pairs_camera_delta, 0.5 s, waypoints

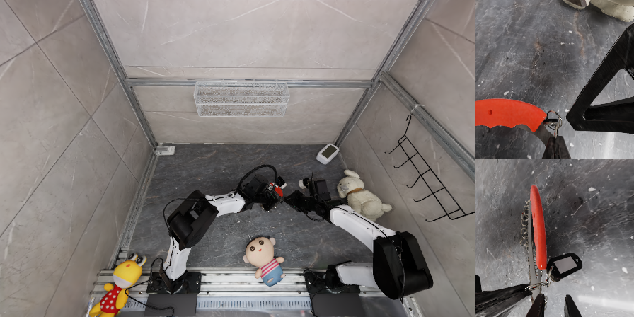R 228 194 886, -52 9 85, 72 57 38, 17. L 184 184 891, 77 18 61, 39 62 -68, 2. Camera 905, 1 -63 -78

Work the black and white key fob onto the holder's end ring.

R: position x=-2 y=-10 z=-2 rotation rx=+2.5 ry=+0.5 rz=+0.4 grip=+1 | L: position x=+1 y=-7 z=-9 rotation rx=+0.5 ry=+1.2 rz=-1.0 grip=-1
